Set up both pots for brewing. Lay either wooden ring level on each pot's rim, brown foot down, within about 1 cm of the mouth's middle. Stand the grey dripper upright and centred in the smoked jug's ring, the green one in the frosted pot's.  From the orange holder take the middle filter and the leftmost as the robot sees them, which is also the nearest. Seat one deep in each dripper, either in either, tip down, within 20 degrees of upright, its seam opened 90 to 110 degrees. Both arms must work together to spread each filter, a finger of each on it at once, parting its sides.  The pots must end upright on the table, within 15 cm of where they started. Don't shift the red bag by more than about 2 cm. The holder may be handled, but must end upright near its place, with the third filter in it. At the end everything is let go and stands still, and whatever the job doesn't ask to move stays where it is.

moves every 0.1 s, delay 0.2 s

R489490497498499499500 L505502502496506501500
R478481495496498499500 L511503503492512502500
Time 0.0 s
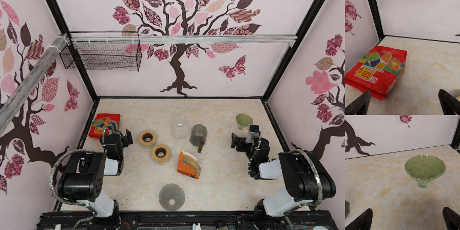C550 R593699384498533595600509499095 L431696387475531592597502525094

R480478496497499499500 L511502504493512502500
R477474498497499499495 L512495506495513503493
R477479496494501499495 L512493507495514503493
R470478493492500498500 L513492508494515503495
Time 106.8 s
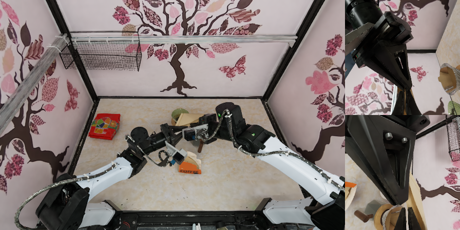C550 R522647360435551556492421561006 L518646355591491541507600507001

R489475507509499509500 L496531510490495506500
R489475507509499509500 L496531510490495507500
R489476507509499509500 L496531510490495507500
R489475507509499509500 L496531510490495507500
R489475507509499509500 L496531510489495507500
R489476507509499509500 L496532510489495507500
R490476507509499509500 L496532510489495507500
R490476507509499509500 L496532510489495506500
R490476507509499509500 L496532510489495506500
R490476507509499509500 L496532510489496507500
R490476507509499508500 L496532510489495507500
R500500500500500500500 L500500500500500500500
hold
L500503501
R499503501 L500508503497499502500
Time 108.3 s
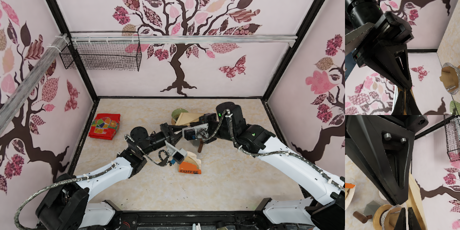C550 R522646360434550556493421561006 L518645355591490541507599508001

R499505502 L500510504497499502500
R499506502 L500511504497499502500
R499505502 L500511504496499502500
R499505502500500499515 L500511504496499502500
R499505502500500499515 L500511504496499502500
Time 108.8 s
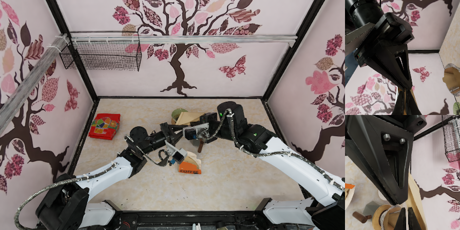C550 R522645360434549557493421560006 L518643354591489540508599510001

R501506504501501498509 L500510504497498502500
R505508508502504496500 L498505504498498501500
R508512508501505494500 L496497503501497499500
R514536505494507487500 L491475508508494494500
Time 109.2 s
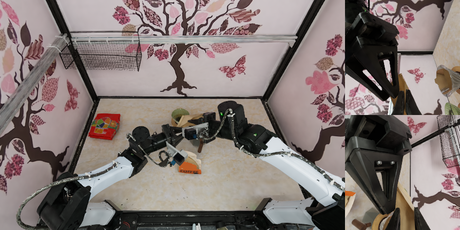C550 R519639359427542554497419558020 L520651354592497538502600502001

R518547502490507484500 L491467508511494492500
R520546498489506484500 L492467507511494492500
R518544496489505485500 L493468506510495492500
R519540494490504486500 L495473504509496493500
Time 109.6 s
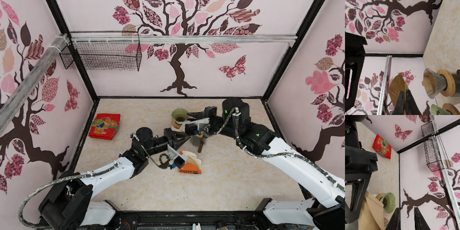C550 R518633360425534557502415552020 L521655353593502537499600497001

R520537493490504486500 L498479502507498495500
R521536492490503487500 L499486501505499496500
R521535492490503487500 L500491501503500497500
R521534492490503487500 L500494500
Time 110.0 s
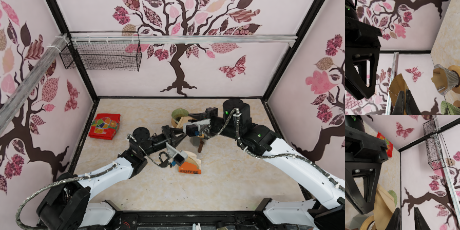C550 R519634359426535558501415553020 L519649354591495541503600503001

R520535492490503487500 L501498501
R518536494490503487500 L501500500
R516536495490503487500
R515537497490504487500
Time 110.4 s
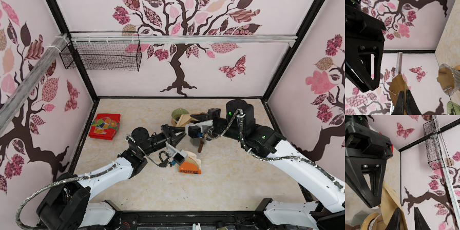C550 R521633357426536557500415553020 L519647355591492541506600507001

R515537497490504488500 L501502500
R515536497490504488500 L501503500
R514536497490503488500 L501503500
R513534497491503489500 L501503500
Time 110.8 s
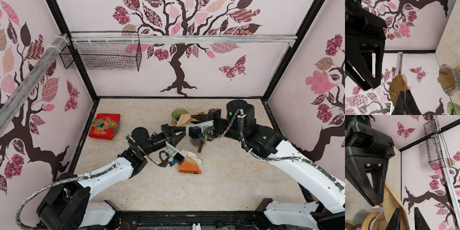C550 R521633357427537557499415553020 L519646355591492541506600506001

R511530497492502490500 L501503500
R509523497493502492500 L501503500
R506515497495501495500 L501503500
R503509497497500497500 L501503500
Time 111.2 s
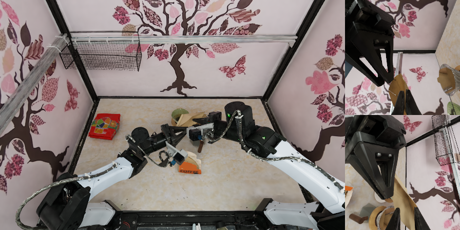C550 R524639356430544557495418557020 L519646355591492541506600506001

R501505498 L501502501
R500502499 L500502500
hold
hold
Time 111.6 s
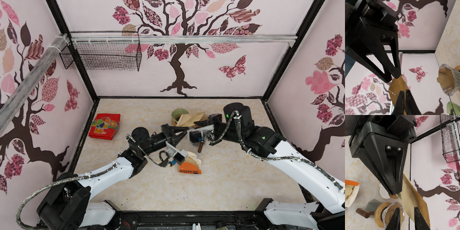C550 R525642356433548556493420560020 L519647355591492541506600506001

hold
R503496506499497499500
R506492511498494497500
R507488515497491496495
R502486512497488496495
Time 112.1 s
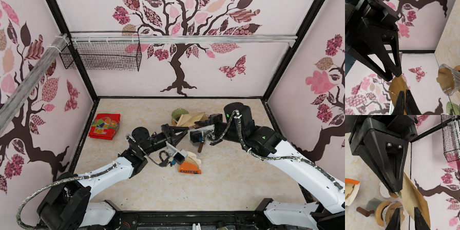C550 R527642357434550556492421561020 L519647355591492541506600506001

R498491504497488497500
R497495500496488497500
R497496499496488498500
R497494502497490498500
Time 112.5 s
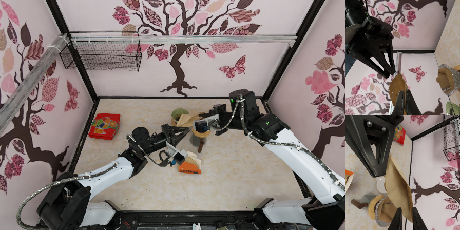C550 R530639363433553552486422561016 L519647355591492541506600506001

R497494502497491499500
R496496499497492499500
R494498499497493500500
R492500501498493500500
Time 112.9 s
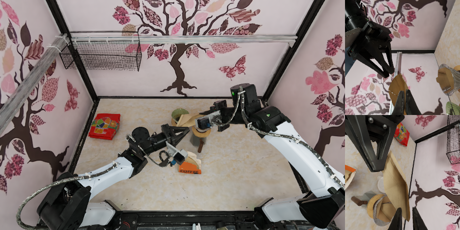C550 R531638365432556547480424562016 L519647355591492541506600506001

R490501503498494500500
R491499503498495500500
R493498501498496501500
R494496499499496502500
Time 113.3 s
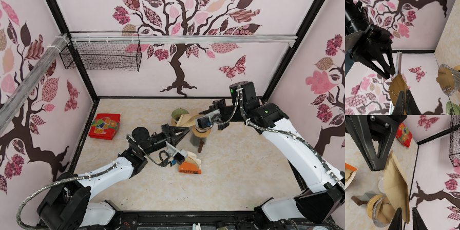C550 R531639366431558544476425562016 L519647355591492541506600506001

R495496498499497502500
R495496498499497502500
R495496498499497502500
R495496499499497501500
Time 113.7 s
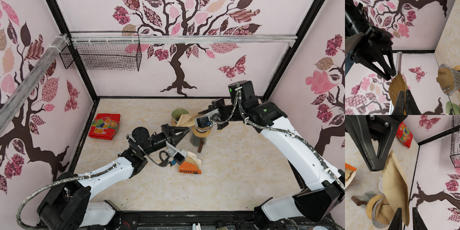C550 R530639366431558543476425562016 L519647355591492541506600506001

R496498500
R498500500
R500502499
hold
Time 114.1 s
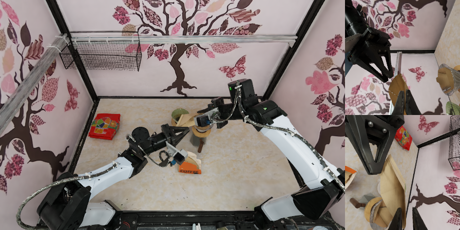C550 R529637366429557541475425562016 L519647355591492541506600506001

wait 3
R499503502501502502500
R498505504502503504500
R496508505502503504500
R494505505503503504500
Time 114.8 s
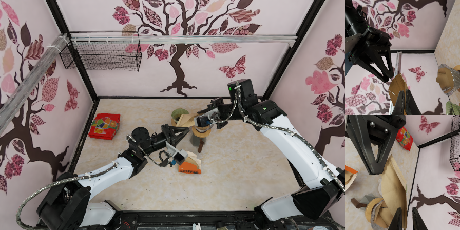C550 R529638366429558540475426562016 L519647355591492541506600506001

R493498505504503504500
R493497506504503504500
R494498505503503503500
R493501504502503502500
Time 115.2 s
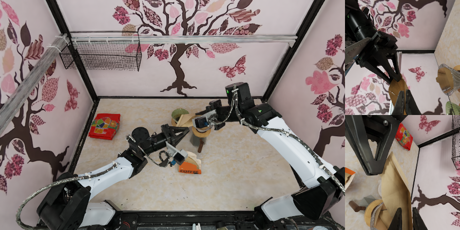C550 R528642368428556541477425562016 L519647355591492541506600506001

R493504504501503501500
R493506505
R495507505
R496507504
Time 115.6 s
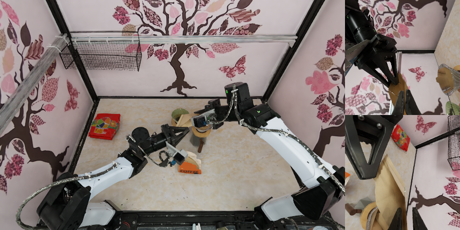C550 R526641368427554542479423561016 L519647355591492541506600506001

R497507503500502500495
R497507503500502500495
R497507503500502500495
R497506502
